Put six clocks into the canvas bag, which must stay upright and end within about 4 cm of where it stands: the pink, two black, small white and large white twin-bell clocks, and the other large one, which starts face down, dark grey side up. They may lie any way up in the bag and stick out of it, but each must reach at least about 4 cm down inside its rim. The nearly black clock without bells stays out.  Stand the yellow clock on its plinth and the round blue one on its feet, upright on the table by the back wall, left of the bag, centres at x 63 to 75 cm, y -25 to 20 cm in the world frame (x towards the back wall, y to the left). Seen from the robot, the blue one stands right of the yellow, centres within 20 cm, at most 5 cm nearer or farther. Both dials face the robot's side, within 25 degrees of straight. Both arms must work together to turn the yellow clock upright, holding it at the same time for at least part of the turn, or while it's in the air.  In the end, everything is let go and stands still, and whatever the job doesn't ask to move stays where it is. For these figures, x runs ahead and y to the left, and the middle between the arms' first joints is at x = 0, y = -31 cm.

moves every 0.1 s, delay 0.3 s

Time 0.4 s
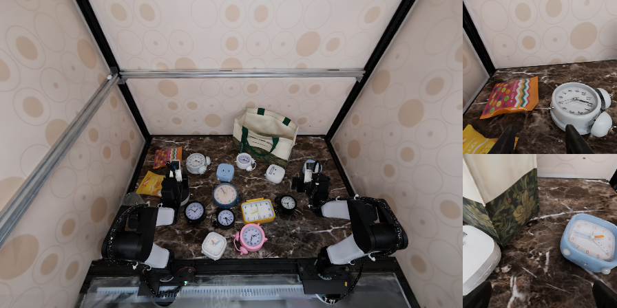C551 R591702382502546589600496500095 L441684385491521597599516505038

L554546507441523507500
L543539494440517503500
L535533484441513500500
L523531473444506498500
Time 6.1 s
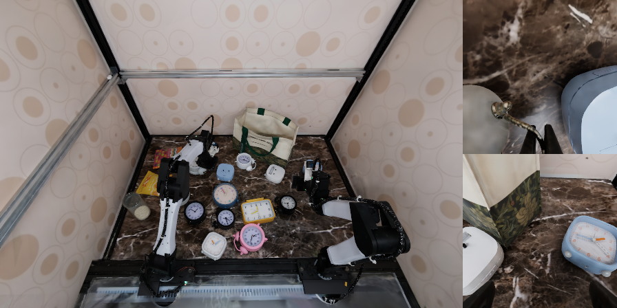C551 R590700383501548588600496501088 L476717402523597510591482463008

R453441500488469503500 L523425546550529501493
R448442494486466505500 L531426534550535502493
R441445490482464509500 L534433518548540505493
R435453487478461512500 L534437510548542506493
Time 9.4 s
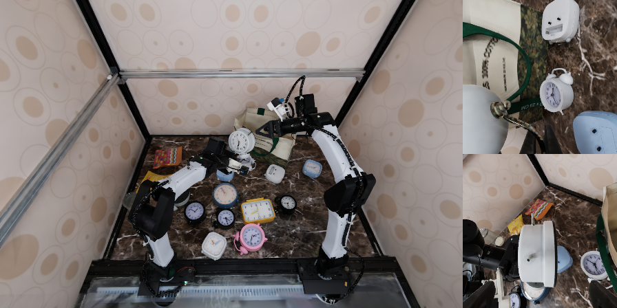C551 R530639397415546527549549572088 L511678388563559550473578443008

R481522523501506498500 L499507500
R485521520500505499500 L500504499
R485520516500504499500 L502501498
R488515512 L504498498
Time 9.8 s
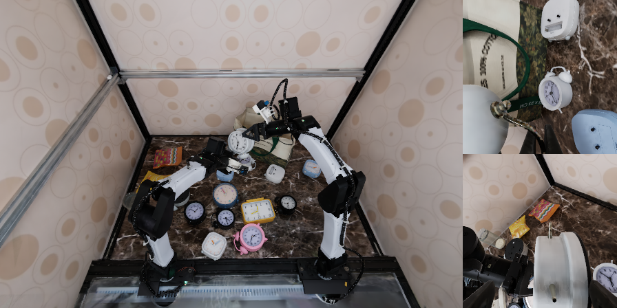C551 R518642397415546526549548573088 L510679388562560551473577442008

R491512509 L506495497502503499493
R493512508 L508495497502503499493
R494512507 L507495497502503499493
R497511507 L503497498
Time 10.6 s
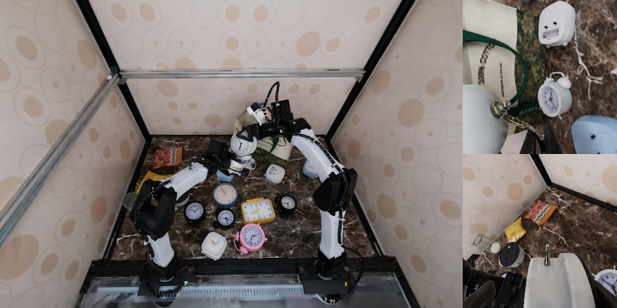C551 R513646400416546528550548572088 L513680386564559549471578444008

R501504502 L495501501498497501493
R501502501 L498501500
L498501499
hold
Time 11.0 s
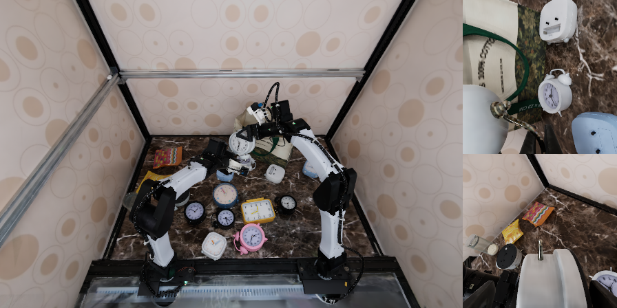C551 R513647402417547530552547572088 L511680388563559550472577443008

hold
L500498500
L501497500
L501496501
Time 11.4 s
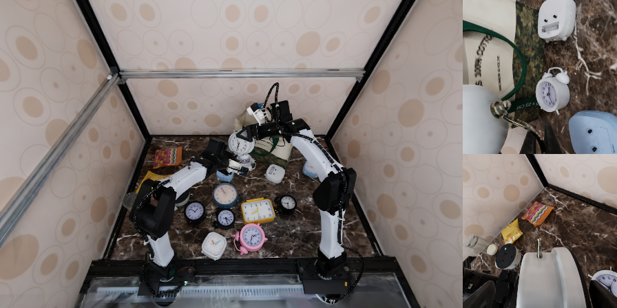C551 R513648402417547530552547571088 L510681387562561550472576441008

L501496501
L501495501
L502496501
R500499499500500500460 L501496501
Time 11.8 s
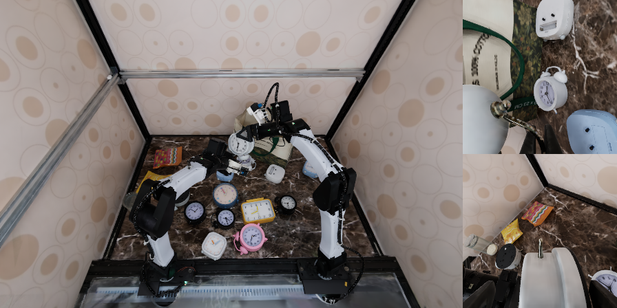C551 R513648402417547530552547571088 L510681387561561550472576441008

R500499499500500500460 L501497501
R500499499500500500460 L500498501
R496498495499498500460
R497498495499498500460
R497498495500498500460
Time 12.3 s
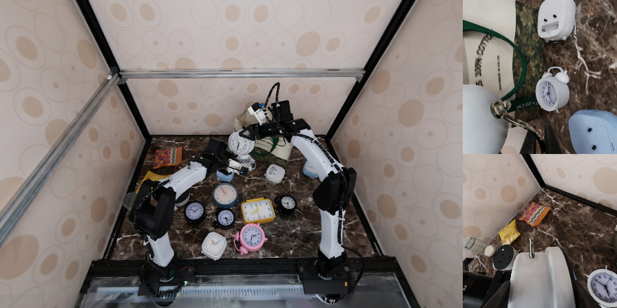C551 R514648403418547531554547571056 L510680387562561550472576441008

R497498495
R497498496
R497498496
R497499496
R497499496
R497500496
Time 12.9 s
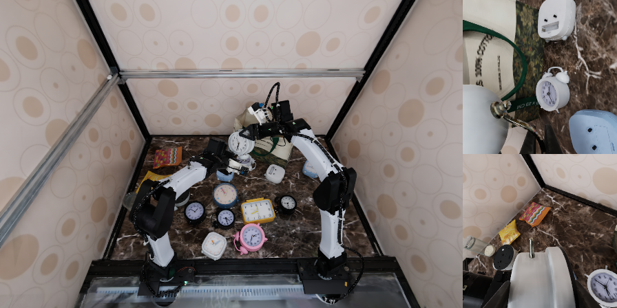C551 R514648403418547531554546571056 L510680387562561550472576442008

R497500496
R497500496
R497500496
R498500496
R498500496
R498500496
R498500497
R498500497
R498500497
R498500497 L500501500500500500517
R498500497 L500501500500500500517
R499500498 L500501500500500500513
R500500498497500501490
R501500499496501502490
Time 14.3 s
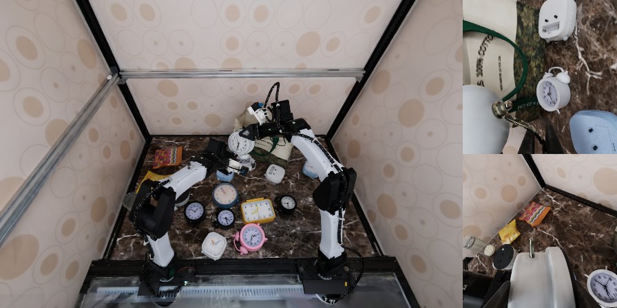C551 R514648403418547531553545572056 L510680387562561550472576441016

R501500499496501502490
R501500499496501502490
R501500499496501502490
R501500499496501502490 L493492495
R501500499496501502490 L485485489
R500500499496501502490 L476476481
L467473477
R519490512502506504490 L469478479
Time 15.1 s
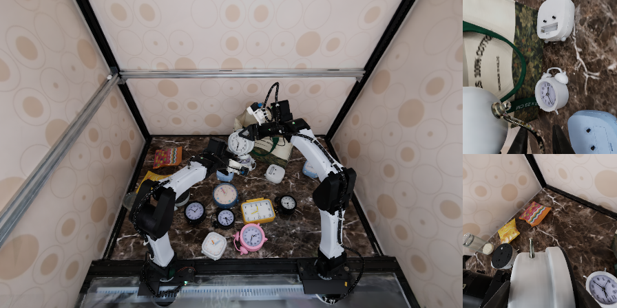C551 R513648402418547531552544573056 L510680387562561549472576441023

R541483527505514505490 L472480484
R558461537515519504490 L467486485495492499500
R567438543525521504490 L461494482488484499500
R566412545539520503490 L452515477475474498500
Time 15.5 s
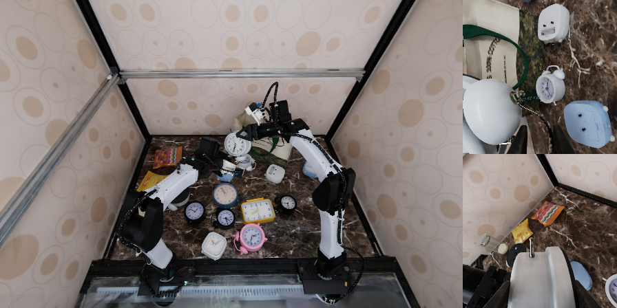C551 R511645399413543524546553571056 L504672380563560549472576442023

R562385541550518502490 L448545471461466498500
R558378546555516499490 L442567468452460497500
R556382551556516496490 L438571465449455497500
R548425561546516492490 L437566462451452496500
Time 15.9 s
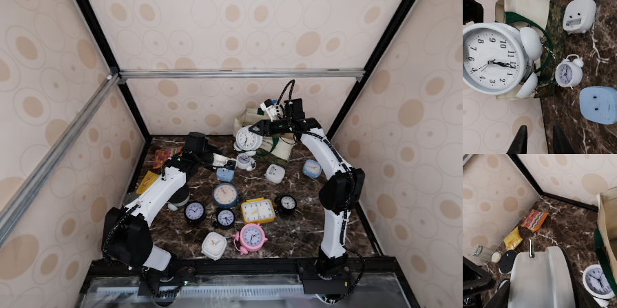C551 R526643408416541536554553565056 L494658380560553561488581442024

R541482573532518489490 L438560460454451495500
R531537577516520488490 L438559457456449495500
R527564574506521487490 L438559455457448496500
R525559563504520488490 L439557453459447496500
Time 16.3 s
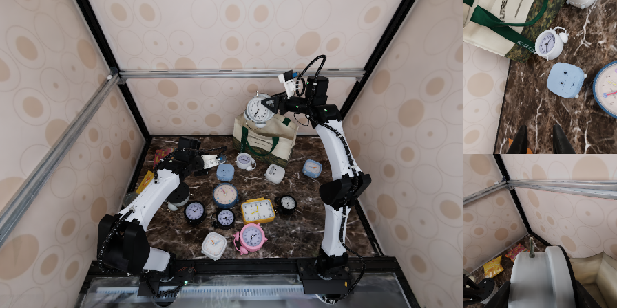C551 R536613417418520554558523578056 L479667378541568561523557421024

R525539556508519490490 L440555451460446497500
R527548555505520488490 L441552448462445497500
R528567559500522486490 L443550446463444498500
R530584558496523484490 L444549445465444499500
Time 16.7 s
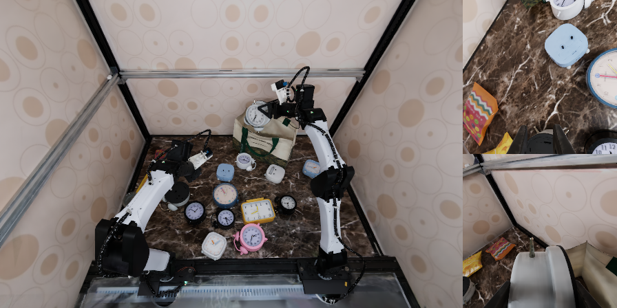C551 R535632430422528556562524574056 L463675374520580557565532431024

R535594558493524483490 L446548444465444500500
R542597552490524482490 L447546443467443501500
R541612552486524481490 L449543442468443502500
R540624551484524479490 L452538443470443503500
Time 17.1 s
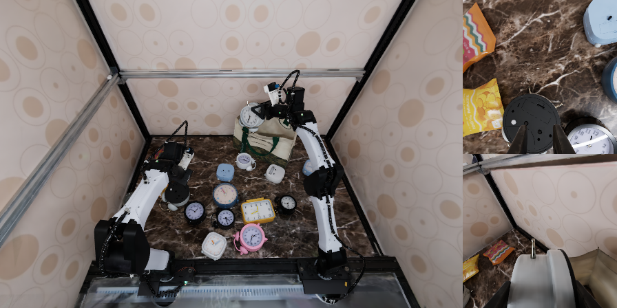C551 R528637434422527556562524575056 L447681368502589546594514469024

R540636550482524477490 L454536443471444504500
R541644548480524476490 L459533445473449505500
R541654547478523475490 L463530446475453506500
R541659545478523474490 L472531450476462506500
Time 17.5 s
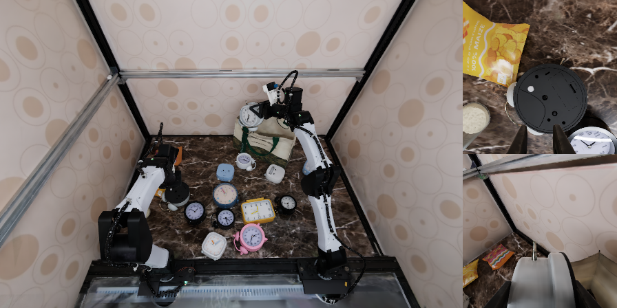C551 R527637436422524557562526574056 L433690361486595526597509521024

R541666544477522473490 L479534453477468505500
R543666542476522472490 L488528457479479504500
R544666541475522471490 L493520459480487503500
R545666540474522471490 L496515460481493503500
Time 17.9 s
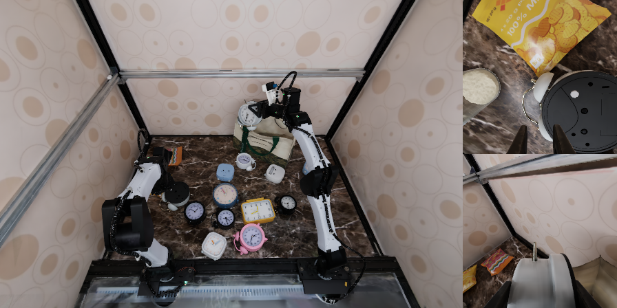C551 R526637438422521559563527573056 L423697356478597510579513559024

R546666539474522471490 L497514460481496502500
R547667538473522471490 L497514460480497502500
R546666537473521471490 L497514459480498502500
R546666537473521471490 L498513461481499501500
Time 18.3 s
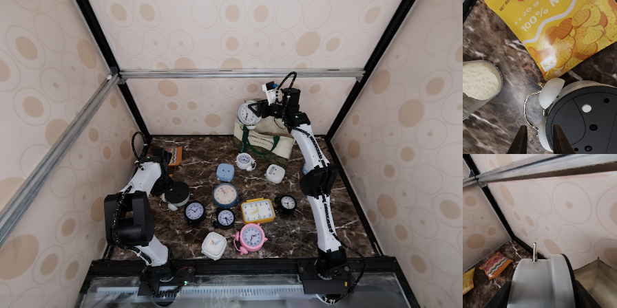C551 R525637440422519560563526573056 L421699356476597506571513569024

R546666536473521471490 L499508466483499500500
R545666536473521471490 L500502474487500500500
R545666535473521471490 L501500481491500500500
R545666535473521470490 L502498486494500499500
